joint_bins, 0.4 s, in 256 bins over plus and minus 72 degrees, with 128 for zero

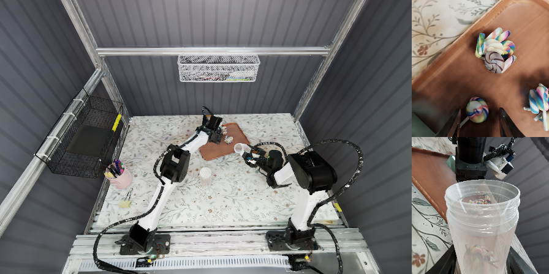R joints 8 112 30 67 -26 -54, 420 -172 80, 81 55 -21, 51 -47 72, 54. L joints -30 152 130 -32 -1 -4, 562 -19 20, 53 -27 -80, -45 -89 0, 42. Camera -123 55 876, 63 -1 -78, -2 -100 0

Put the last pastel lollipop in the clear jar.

128 128 128 128 128 128 111 128 128 128 128 128 128 117
